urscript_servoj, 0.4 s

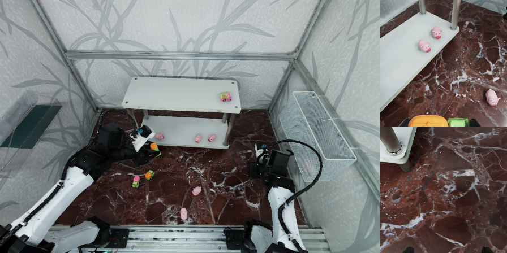R joints -17 55 37 -30 -16 -16, 278 -345 139, 69 6 -72, 8 -100 0, 53. L joints -23 65 61 -32 28 17, 274 91 268, 45 -73 -52, -84 -54 4, 46. Camera -110 -52 894, 62 0 -78, 1 -100 0
servoj([-0.3010, 0.9585, 0.6480, -0.5271, -0.2720, -0.2773]) # right
rq_move(107) # right
servoj([-0.4080, 1.1336, 1.0670, -0.5584, 0.4973, 0.2888]) # left
rq_move(127) # left

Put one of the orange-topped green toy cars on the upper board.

rq_move(105) # right
servoj([-0.3701, 1.3592, 1.6619, -0.8908, 0.0929, 0.0365]) # left
rq_move(139) # left
